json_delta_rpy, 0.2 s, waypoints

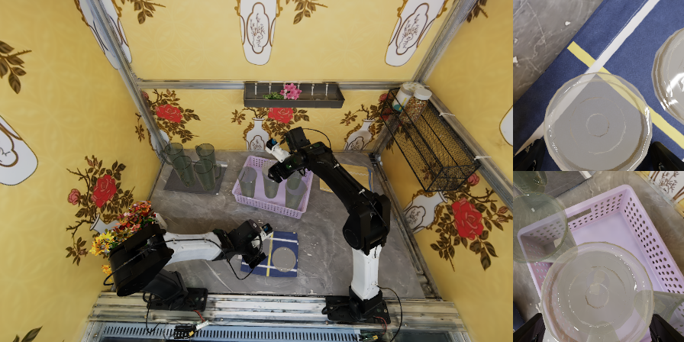R 442 -31 203, 36 43 -82, 76 -65 -1, 86. L 191 42 24, 30 -41 -86, -82 -58 0, 87. Camera -120 16 883, 63 4 -78, 6 -100 -1

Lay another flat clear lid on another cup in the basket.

{"right": {"position": {"x": -0.6, "y": -0.5, "z": -5.7}, "rotation": {"roll": -0.1, "pitch": 0.0, "yaw": 0.1}, "grip": 0.83}, "left": {"position": {"x": 0.0, "y": 0.0, "z": 0.1}, "rotation": {"roll": -0.1, "pitch": 0.0, "yaw": 0.1}, "grip": 0.84}}
